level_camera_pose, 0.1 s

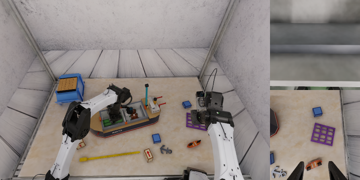R 313 663 409, 12 83 54, 99 -13 -2, 45. L -139 824 482, -21 98 -6, 30 0 -95, 26. Camera 865, 0 75 66, 100 1 0
R578666352512583554599487498045 L465706371479598494530500405026

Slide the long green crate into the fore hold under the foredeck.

R578666352512583554599488498046 L465706371480598493530500405025
